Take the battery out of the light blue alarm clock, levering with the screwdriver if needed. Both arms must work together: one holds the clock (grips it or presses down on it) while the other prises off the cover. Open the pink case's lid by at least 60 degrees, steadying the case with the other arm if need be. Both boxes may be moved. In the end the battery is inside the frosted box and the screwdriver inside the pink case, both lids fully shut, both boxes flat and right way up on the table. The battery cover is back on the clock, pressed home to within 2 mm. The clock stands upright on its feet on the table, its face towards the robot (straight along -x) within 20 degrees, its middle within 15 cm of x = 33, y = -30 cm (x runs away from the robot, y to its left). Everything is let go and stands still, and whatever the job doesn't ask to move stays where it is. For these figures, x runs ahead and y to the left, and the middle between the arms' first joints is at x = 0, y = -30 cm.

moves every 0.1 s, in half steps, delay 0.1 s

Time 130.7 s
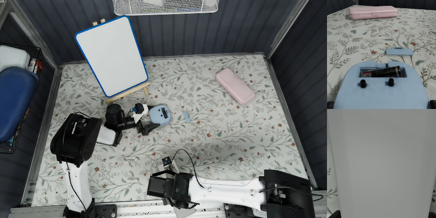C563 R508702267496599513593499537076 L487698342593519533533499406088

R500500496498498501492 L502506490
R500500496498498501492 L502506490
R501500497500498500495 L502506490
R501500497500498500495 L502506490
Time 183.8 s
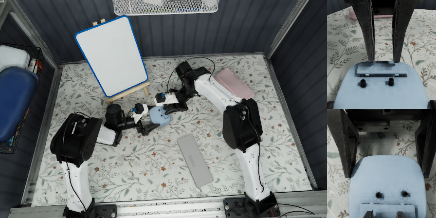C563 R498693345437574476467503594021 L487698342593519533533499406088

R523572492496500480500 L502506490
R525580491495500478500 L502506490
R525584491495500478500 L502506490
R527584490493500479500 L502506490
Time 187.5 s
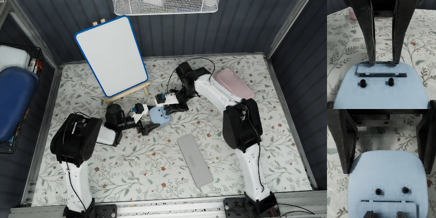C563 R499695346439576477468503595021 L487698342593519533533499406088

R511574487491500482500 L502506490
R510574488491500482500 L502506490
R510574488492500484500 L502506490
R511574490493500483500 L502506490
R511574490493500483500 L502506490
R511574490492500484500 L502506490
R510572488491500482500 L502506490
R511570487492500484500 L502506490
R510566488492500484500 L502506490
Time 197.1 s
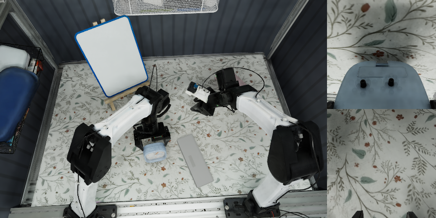C563 R528683348438575522536502593040 L486688303507591459598502520088

L500508500
L500508500
L501508502
L500510500
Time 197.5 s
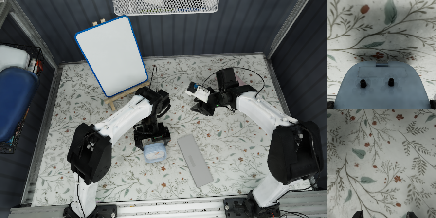C563 R528683348438575522536502593040 L486689303507591459598502520088

L500510500
L500510500
L501510502
L500510500
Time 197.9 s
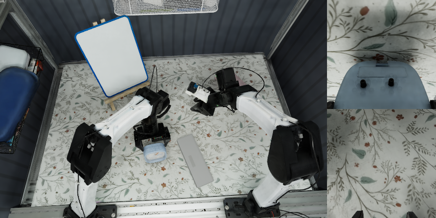C563 R528683348438575522536502593040 L486690303507591459598502520088

L500512500
L500512500
L500514500
L500516500
L500500500
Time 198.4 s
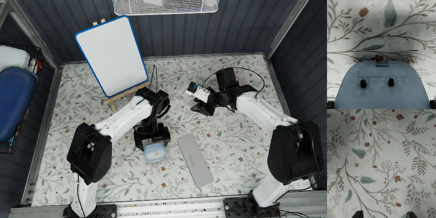C563 R528683348438575522536502593040 L486690303507591459598502521088

hold
hold
hold
L500500500500500500514
hold
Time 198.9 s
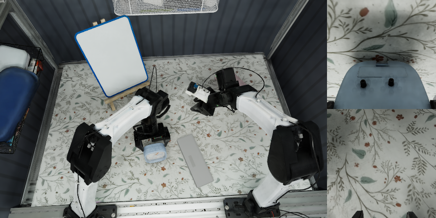C563 R528683348438575522536502593040 L486690303507591459598501521088

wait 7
L499498498
L496498497498502501500
L496496500
L496494502
L496492505
L495490507
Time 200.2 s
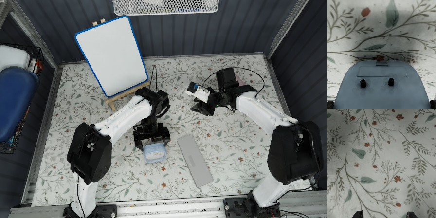C563 R528683348438575522536502593040 L486690304507591459598502521088

L493492508
L490492512
L492496520499500503500
L493496529505500504500
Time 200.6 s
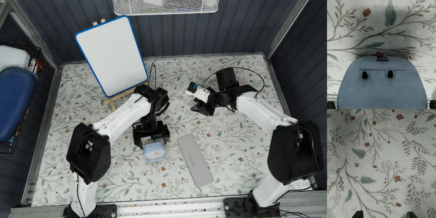C563 R528683348438575522536502593040 L486687305508591460598501521088

L493498533510500506500
L490504532514500509500
L488506529516500509500
L492508524513500507500
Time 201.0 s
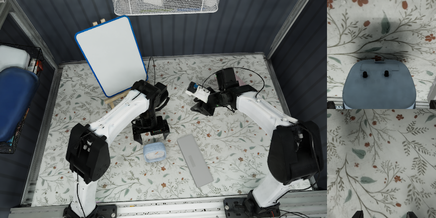C563 R528683348438575522536502593040 L485685309506594466598501521088

L494496532522500507500
L496482540530500505500
L499482537529500503500
L502482529522498499500
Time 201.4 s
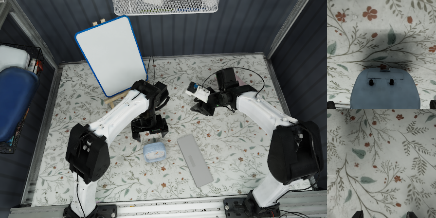C563 R528683348438575522536502593040 L483684313502596473598503521088

L504488520515498499500
L504496516511498499500
L505498513508500498500
L507498512508500498500
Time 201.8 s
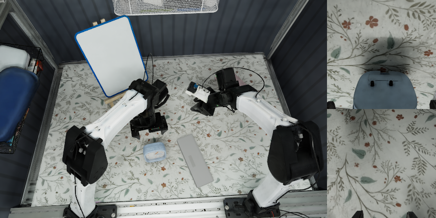C563 R528683348438575522536502593040 L483683314502597477598503521088

L505498509506500499500
L503498505
L504498503
hold
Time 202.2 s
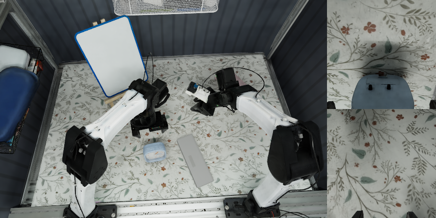C563 R528683348438575522536502593040 L483683315503598480598502522088

hold
hold
hold
hold
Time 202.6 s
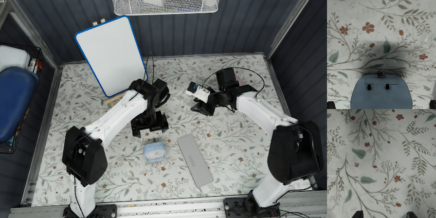C563 R528683348438575522536502593040 L484683315503598480598502521088

hold
hold
hold
hold
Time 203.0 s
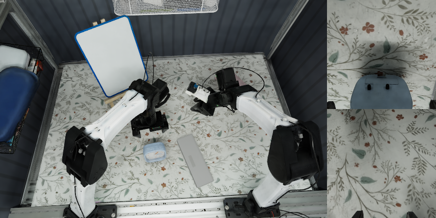C563 R528683348438575522536502593040 L484683315503598480598502521088

hold
hold
hold
hold
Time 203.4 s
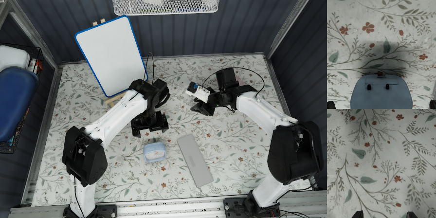C563 R528683348438575522536502593040 L484683315503598480598502521088

hold
hold
hold
hold
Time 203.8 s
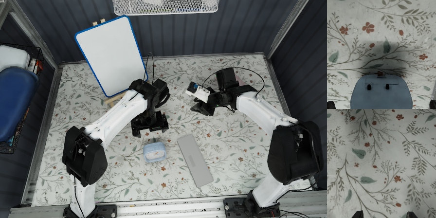C563 R528683348438575522536502593040 L484683315503598480598502521088

done
